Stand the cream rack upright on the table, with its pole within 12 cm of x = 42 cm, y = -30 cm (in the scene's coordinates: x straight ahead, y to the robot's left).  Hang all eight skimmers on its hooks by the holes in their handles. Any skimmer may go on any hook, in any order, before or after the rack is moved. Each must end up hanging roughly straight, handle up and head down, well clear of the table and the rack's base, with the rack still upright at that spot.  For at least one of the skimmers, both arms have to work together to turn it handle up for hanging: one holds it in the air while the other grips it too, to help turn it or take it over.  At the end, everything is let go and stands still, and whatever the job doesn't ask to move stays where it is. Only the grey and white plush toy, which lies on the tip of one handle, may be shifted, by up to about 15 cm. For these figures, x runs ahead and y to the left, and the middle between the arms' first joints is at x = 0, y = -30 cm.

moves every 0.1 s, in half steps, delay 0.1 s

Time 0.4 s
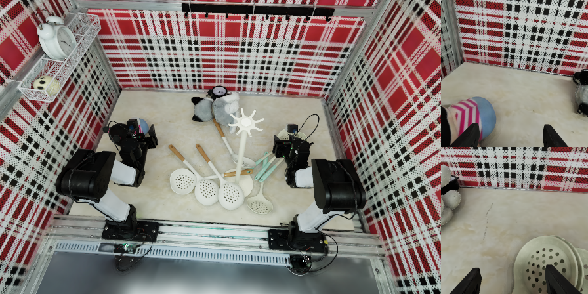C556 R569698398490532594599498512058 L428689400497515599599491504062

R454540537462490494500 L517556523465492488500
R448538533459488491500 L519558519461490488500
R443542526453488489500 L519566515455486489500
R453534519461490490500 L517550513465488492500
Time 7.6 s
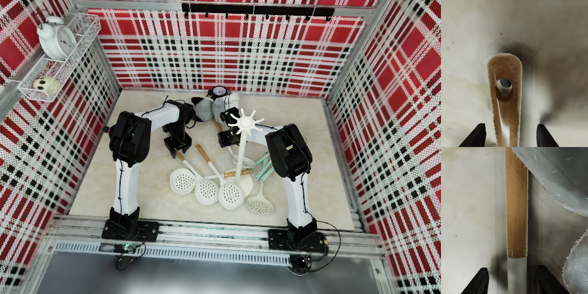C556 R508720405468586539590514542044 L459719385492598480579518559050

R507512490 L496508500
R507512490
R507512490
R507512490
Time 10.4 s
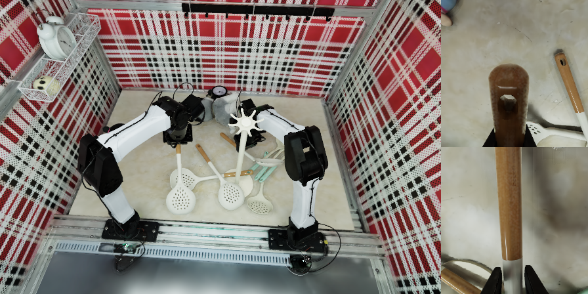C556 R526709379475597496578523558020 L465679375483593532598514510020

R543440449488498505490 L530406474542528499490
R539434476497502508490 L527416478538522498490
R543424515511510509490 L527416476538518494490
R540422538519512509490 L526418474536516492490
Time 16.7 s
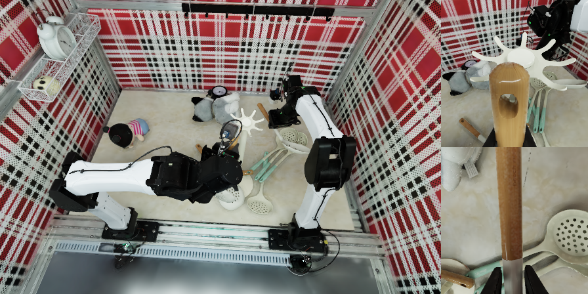C556 R557684398476594526594515530020 L515632337542534584589503454020

L502510502
L498504502
hold
hold
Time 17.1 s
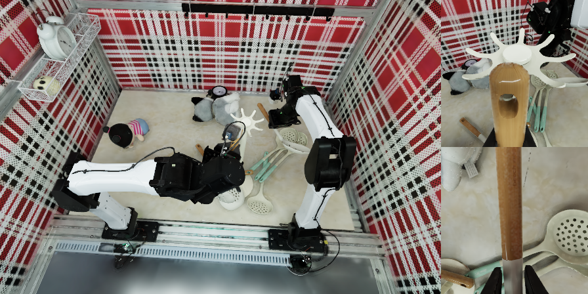C556 R557684398476594526594515530020 L515633337541535584589505455020

hold
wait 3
L500502506
L503506514500496502490
L505508516
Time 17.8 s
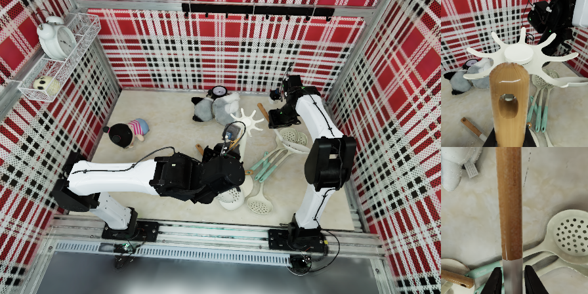C556 R557684398476594526594515530020 L515633338540535585589505456020

L511510511500496502490
L514508507502510496490
L516504503501524490490
L518502501509512485490
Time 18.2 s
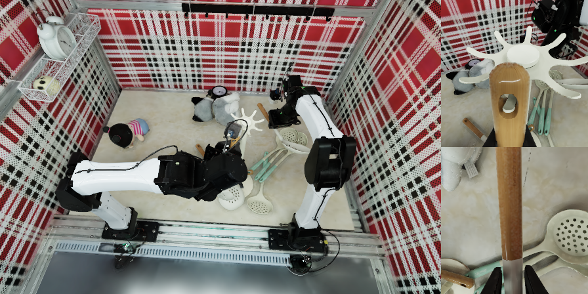C556 R557684398476594526594515530020 L515636341540534585589506455020

L524490493515498483490
L530488492521482483490
L528496496525470484490
L524502499525468488490
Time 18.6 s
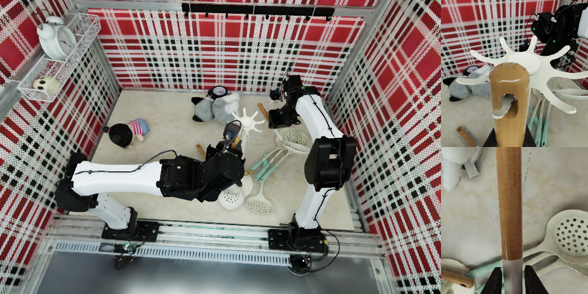C556 R557684398476594526594515530020 L519635342535523591593503464020

L516500501525468490490
L506496500518478493514
L500498496512488495512
L500500492506496498511
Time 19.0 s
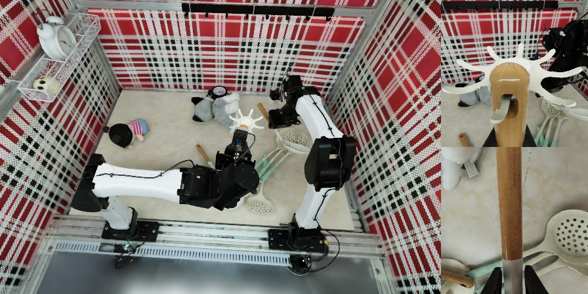C556 R557684398476594526594515530020 L520634343524513596597501475031

L503508492
L505512490
L507516490500504506500
L504520474498504506500
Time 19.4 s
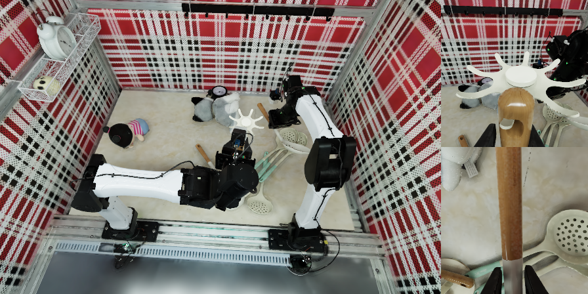C556 R557684398476594526594515530020 L520633343523512597597501476031

L502520462494504504500
L483526449488502503500
L464524444484500497500
L436536470476494494531
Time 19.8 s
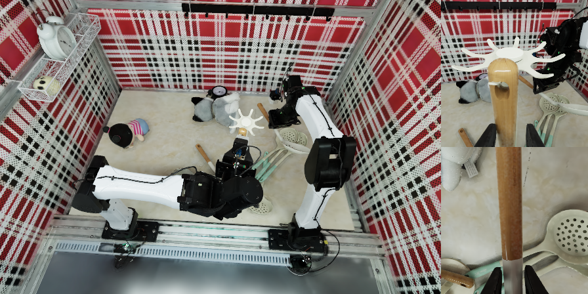C556 R557684398476594526594515530020 L519635334527517595596498473038

L414550499470490494531
L415556519470488498517
L418560529462486494500
L416562535455486491500
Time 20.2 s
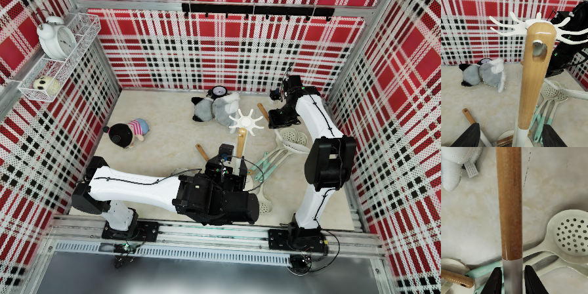C556 R557684398476594526594515530020 L511641334524527593597494477061

L432552530461488490500
L438560528457488491500
L446566527453486491500
L450576533447482491500
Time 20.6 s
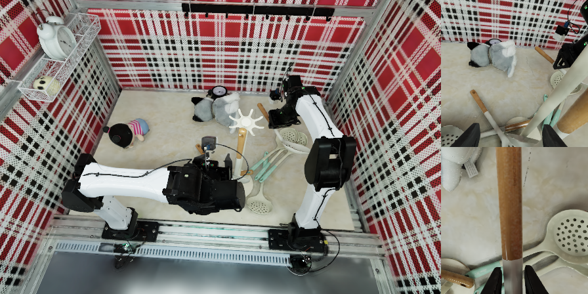C556 R557684398476594526594515530020 L501650341518545588598484487061

L456578533445482491500
L470576532443482490500
L478574529443484488500
L490572533441484486500
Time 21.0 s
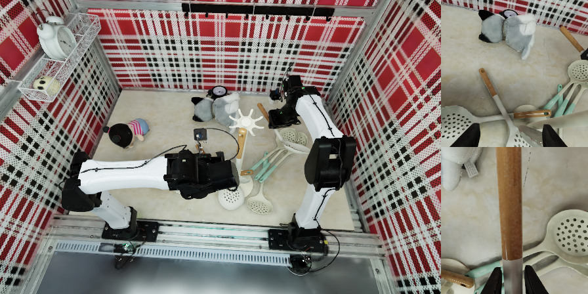C556 R557684398476594526594515530020 L496660349512564576598478503061

L498574534441486486500
L504578536439488490500
L510580537439488492500
L510574535439490492500
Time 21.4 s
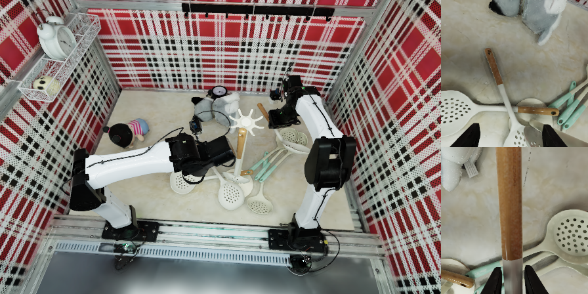C556 R557684398476594526594515530020 L495671358507581558595477520061

L508568536441490490500
L504562534441490488500
L500562532441490488500
L496560528443490488500
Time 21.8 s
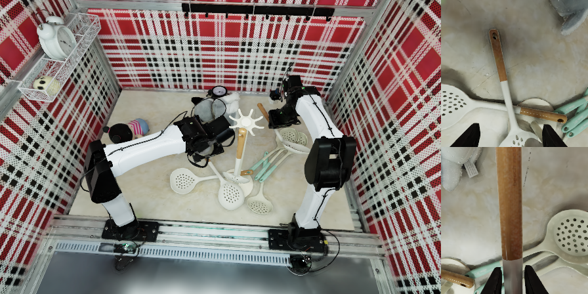C556 R557684398476594526594515530020 L494680366507592539592479533061

L491556521445490487500
L495540508455494489500
L496530502461494488500
L496522500465496488500
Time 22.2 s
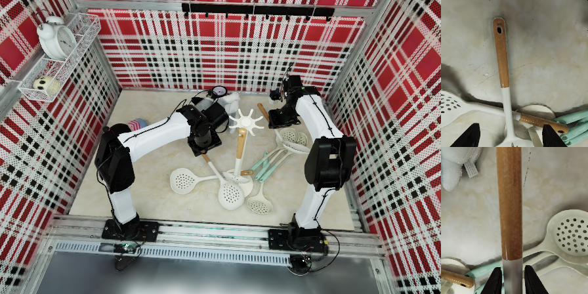C556 R557684398476594526594515530020 L493687372511597521589481542061

L492520502467494490500
L490520503469494492500
L494516498474496494500
L496512494478496495500
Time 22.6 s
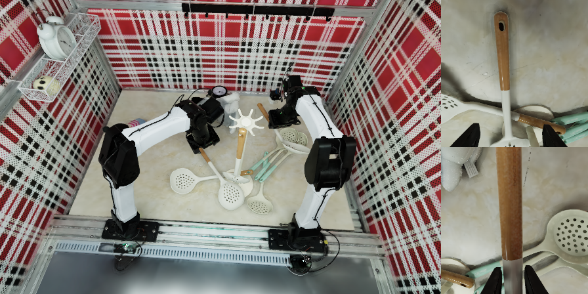C556 R557684398476594526594515530020 L492690375515598510586482548061

L494510496478496495500
L492510499478494495500
L490512501478494495500
L492512495480496495500
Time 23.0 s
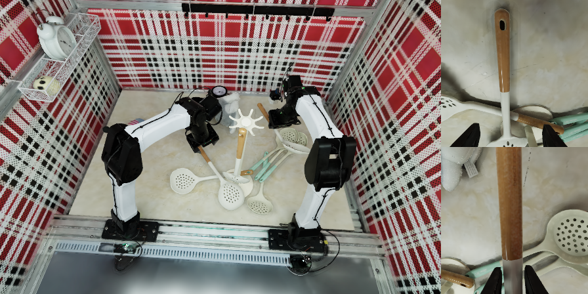C556 R557684398476594526594515530020 L491692377516598506585483550061

L493506490484498497500
L495502488486498497500
L495502488488498499500
L495502488488498499500
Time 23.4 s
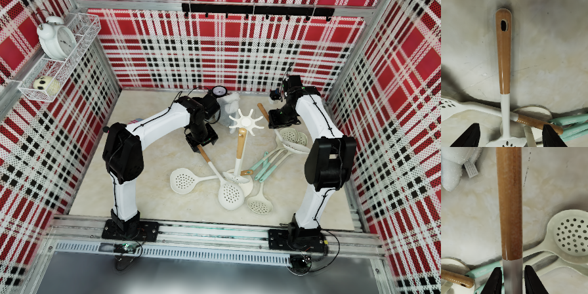C556 R557684398476594526594515530020 L491692377518598503584483551061

L495502488488498501500
L495502490490498501500
L498502494494498500500
L498500494
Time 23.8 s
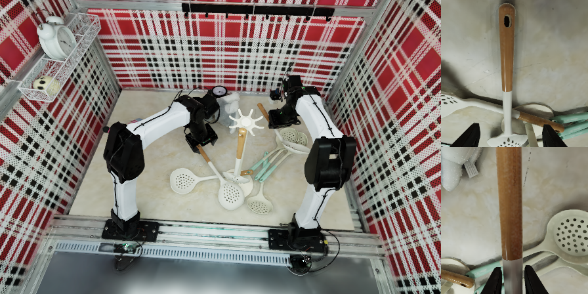C556 R557684398476594526594515530020 L491693376518598500584485552061

hold
hold
hold
hold
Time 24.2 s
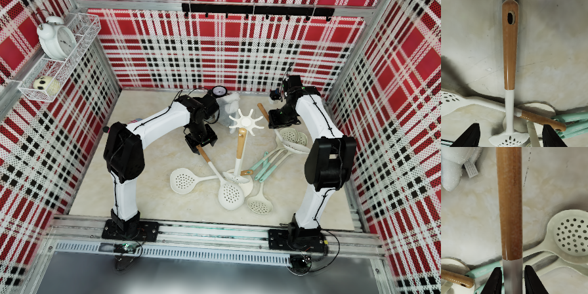C556 R557684398476594526594515530020 L490693376518598499584486552061

hold
L495526518498502504488
L490550533497502508488
L489566541495504510493
L489578541497506510500
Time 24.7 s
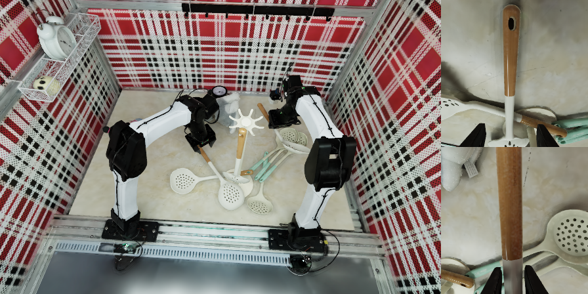C556 R557684398476594526594515530020 L489699379515599495584490554050

L492572537500508508500
L496562534502508506500
L496546526504508504500
L495542518504506504500
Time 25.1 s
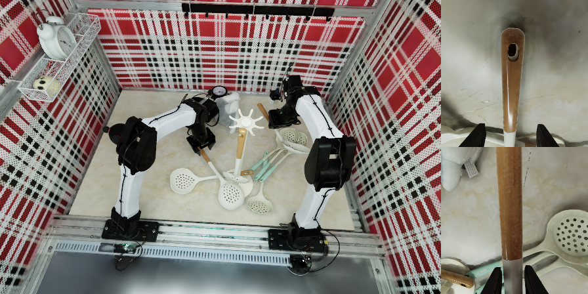C556 R557684398476594526594515530020 L488709383512599492585494552050

L495538514504506504500
L495542510504504504500
L490546507500504506500
L488540503500504506500
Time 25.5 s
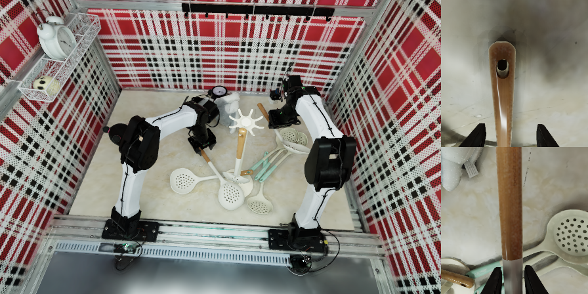C556 R557684398476594526594515530020 L489713385512599493585493551050

L490534503500504506500
L490532501502504506500
L490534501502504506500
L490536499500504506500
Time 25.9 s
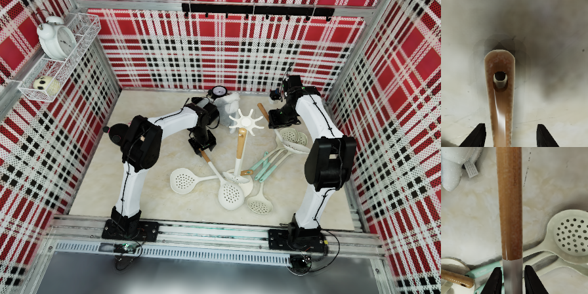C556 R557684398476594526594515530020 L489716385512599494586493551050

L490534499500502506500
L490526499500502506500
L490522497500502506500
L490518497500502506500
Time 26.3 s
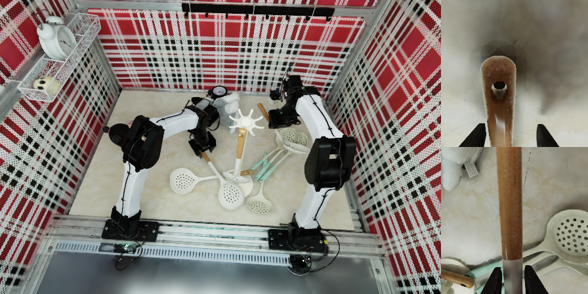C556 R557684398476594526594515530020 L489717385512599494586493551050

L490518497500502506500
L488518497500502506500
L488518497500502506500
L490514497500502506500
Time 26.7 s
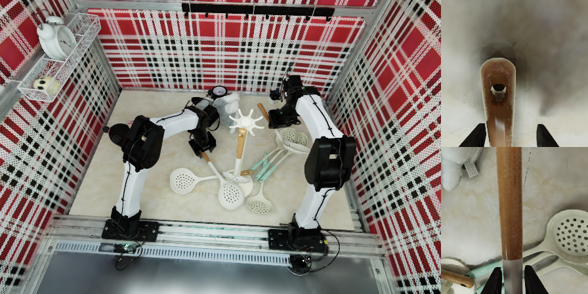C556 R557684398476594526594515530020 L488718385511599494586493551050

L494508498
hold
hold
hold
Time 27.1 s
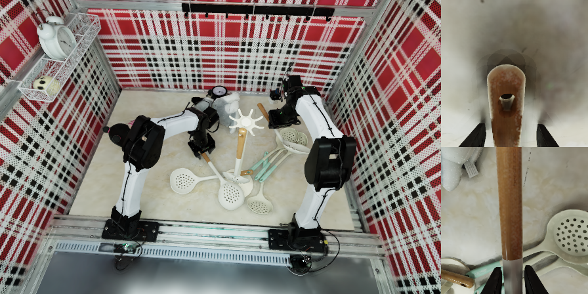C556 R557684398476594526594515530020 L487720385509599494586495551050

hold
hold
L502498498498502500460
L502498498498500500460
L502498500498500500468
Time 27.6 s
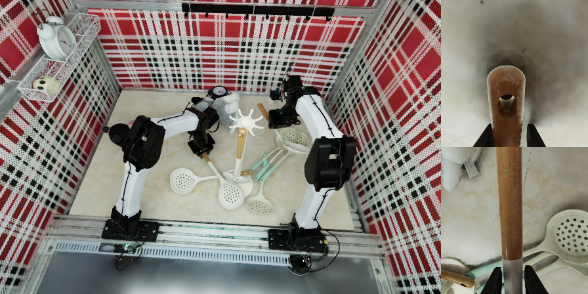C556 R557684398476594526594515530020 L487720385509599494586495550020

L502498500500500498480
L502498500500500498481
L502498500500500498481
L491478485500506498490
L478458471502510498490
L461432452508524498490
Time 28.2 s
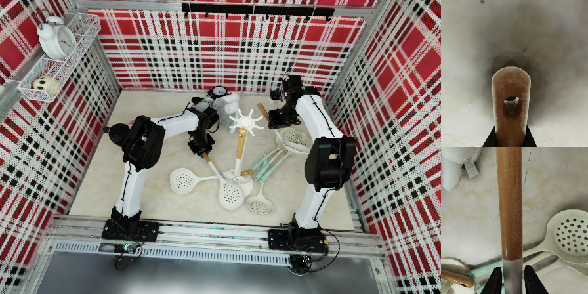C556 R557684398476594526594515530020 L487720384509599493587496549020

L448406441514536497490
L448394445520546495490
L453398453524550493490
L459416454524554495490
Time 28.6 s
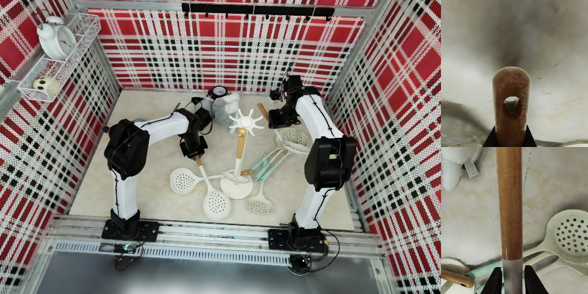C556 R557684398476594526594515530020 L478706373510600499595491528020

L465432452522554497490
L478434461524554495490
L488432469527552490490
L502426476531552486490
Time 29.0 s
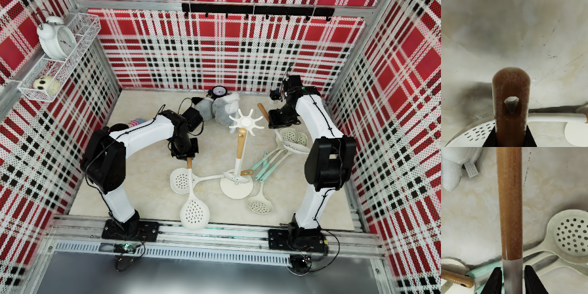C556 R557684398476594526594515530020 L474699368512599505599488507020

L513422479533550484490
L525418486535548480490
L533416488535546478490
L544410491534544474490
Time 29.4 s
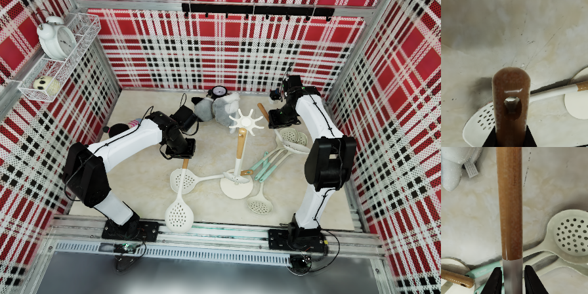C556 R557684398476594526594515530020 L475688364520597515597483482020

L550404491536542472490
L556394493538542468490
L562382492540540463490
L562370492542540461490
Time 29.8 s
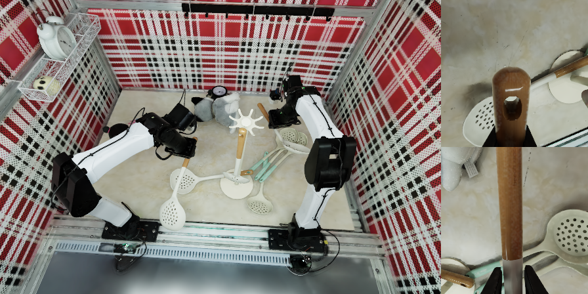C556 R557684398476594526594515530020 L480677361533592523588478458020

L562364490544540459490
L557364484546540459490
L553364479546540459490
L548364473548540459490
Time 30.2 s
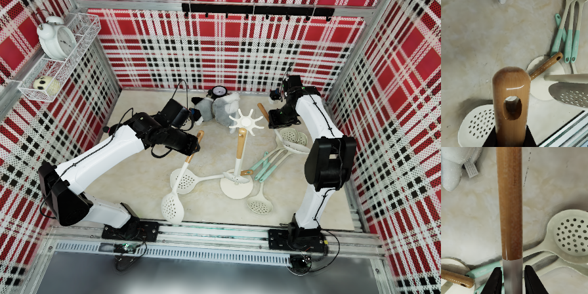C556 R557684398476594526594515530020 L485664357548583529576476440020

L544362469547540457490
L540362465549538457490
L536362462549538457490
L531368458551538457490
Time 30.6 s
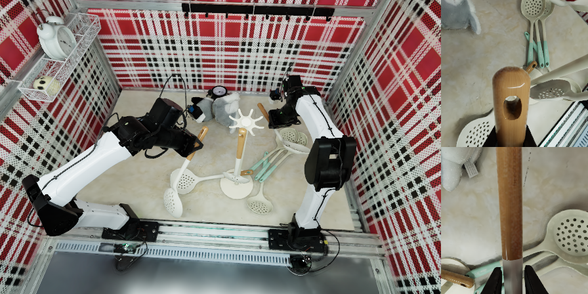C556 R557684398476594526594515530020 L488653353562572532564479426020

L525374454551538457490
L527380450551538457490
L531388448550538459490
L541404457544532463490
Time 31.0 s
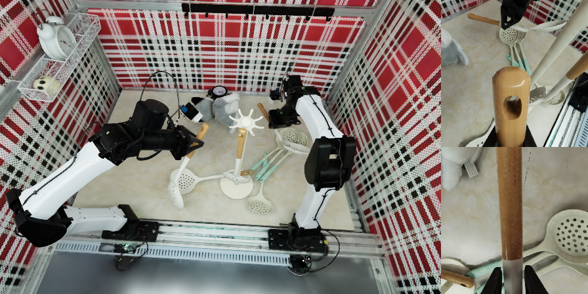C556 R557684398476594526594515530020 L490640345577554533546488412020

L546418469538526468490
L545428479532520470490
L537432486526514472490
L530438492522510475490
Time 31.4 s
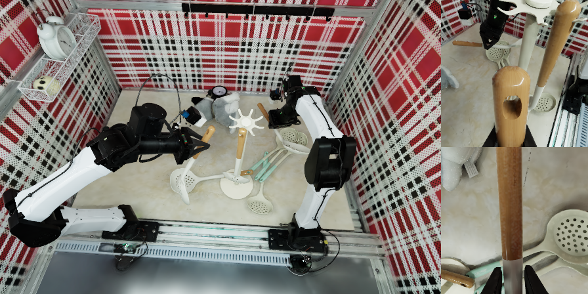C556 R557684398476594526594515530020 L495637341583547530537493407020

L526446496519506477490
L524450500517504479490
L526454498515502479490
L526454500515502481490
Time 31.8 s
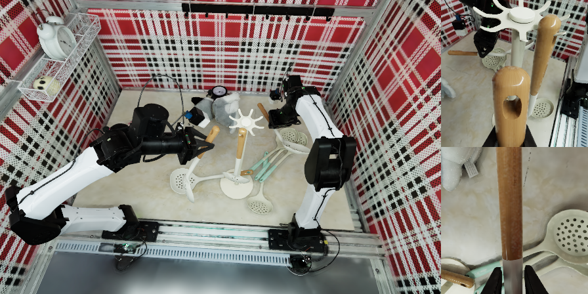C556 R557684398476594526594515530020 L499636341585545529534495406020

L526454500515502481490
L520454503513500481490
L514450501513500479490
L508446501513500479490
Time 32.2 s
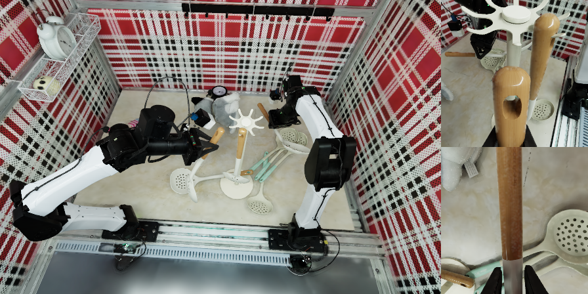C556 R557684398476594526594515530020 L501637341584546529534496406020

L506446500513500477490
L506446500511502479490
L506448500511502479490
L504452498511502481490
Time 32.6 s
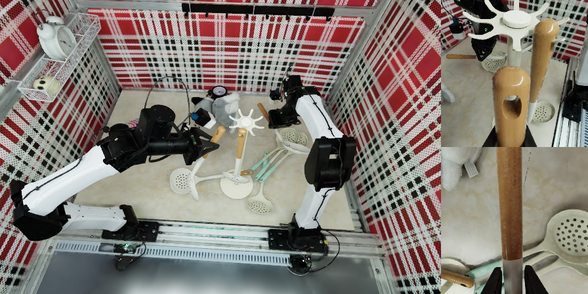C556 R557684398476594526594515530020 L501635341585543530534497406020

L502456498509500483490
L500466498507500488490
L502482498503500492490
L502496500
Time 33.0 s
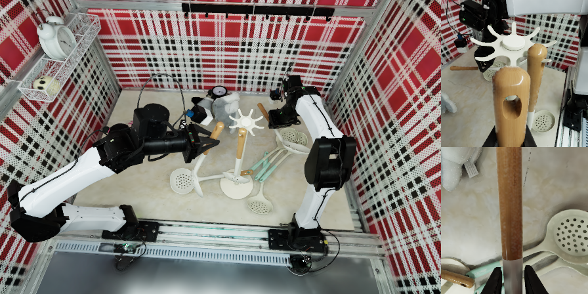C556 R557684398476594526594515530020 L501630341588535531534499406020

L502504502
L502508500
L500508500
L500508500
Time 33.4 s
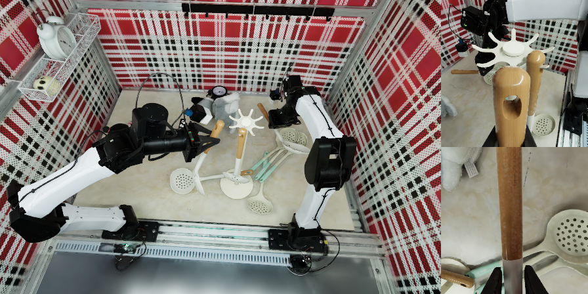C556 R557684398476594526594515530020 L502630341588535531534499406020

L500506500
L500506500
L500504500
L500504500
L500504500
L504508502
L508510501498502504490
L514508503
L516506505
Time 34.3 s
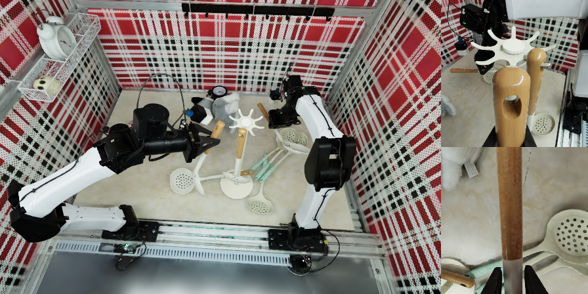C556 R557684398476594526594515530020 L502631341588536531534498406020

L518500507498502504490
L518494507
L514486505
L512484503
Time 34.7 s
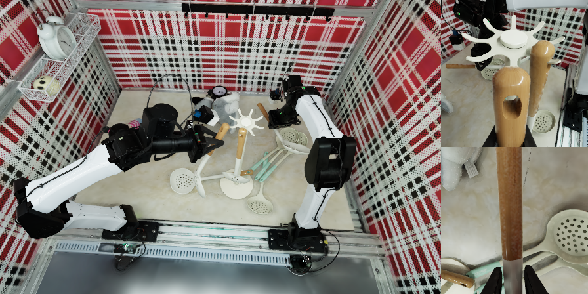C556 R557684398476594526594515530020 L505634342587540529533497406020

L514484505502502500490
L514484505
L516488507
L514492505500502500490
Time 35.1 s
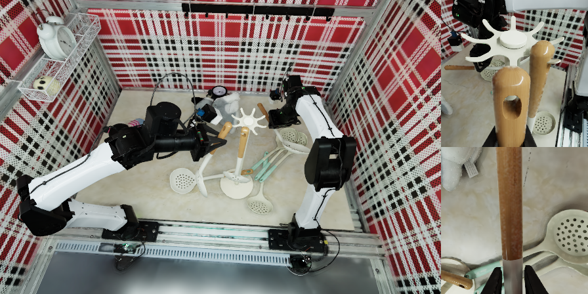C556 R557684398476594526594515530020 L507633343587540529533497406020

L512492503
L512492503
L508494501
L506494500
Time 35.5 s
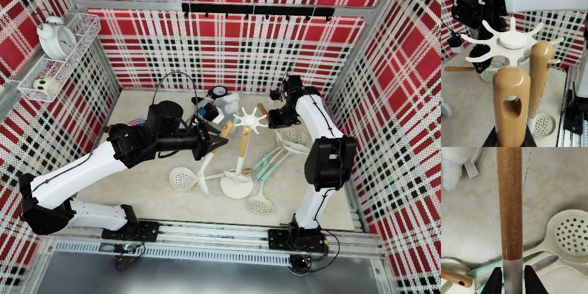C556 R557684398476594526594515530020 L508633343587540529533497406020

L506494500
L506494500
L504496500
L502496498
L500496498
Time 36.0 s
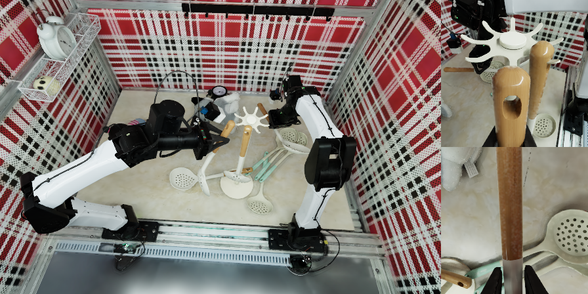C556 R557684398476594526594515530020 L508633343587540529533497406020

L500496498
hold
hold
hold
